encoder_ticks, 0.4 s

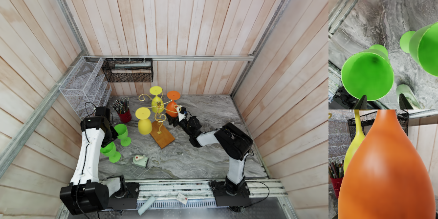R joints 37 111 47 70 -1 2, 411 7 203, 79 61 9, 61 -79 -4, 80. L joints 8 69 71 -82 -9 -34, 207 360 211, 16 18 -97, 68 -74 -3, 37. Camera -124 66 882, 63 -1 -78, -2 -100 0
2470,3313,2582,2848,2035,2068,80,2134,2828,2858,1117,1945,1660,37

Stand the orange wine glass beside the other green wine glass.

2472,3346,2656,2818,2032,1968,70,2134,2828,2857,1117,1945,1660,37
